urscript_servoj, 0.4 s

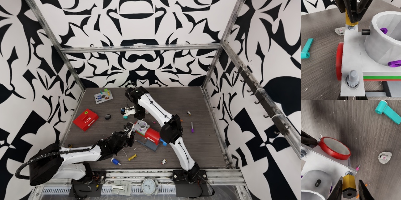R joints 43 131 139 -95 1 -50, 326 -5 166, 5 4 -100, 100 5 5, 23. L joints -57 75 27 18 -22 -13, 244 40 101, 74 -45 -51, -52 -86 1, 10. Camera -133 -87 921, 62 1 -78, 0 -100 -2
servoj([0.7467, 2.2844, 2.4299, -1.6508, 0.0131, -0.8786]) # right
rq_move(189) # right
servoj([-0.9943, 1.3146, 0.4670, 0.3110, -0.3768, -0.2321]) # left
rq_move(228) # left

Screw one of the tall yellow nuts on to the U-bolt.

servoj([0.7467, 2.2850, 2.4295, -1.6568, 0.0111, -0.8763]) # right
rq_move(218) # right
servoj([-0.9970, 1.3180, 0.4634, 0.3139, -0.3781, -0.2323]) # left
rq_move(255) # left
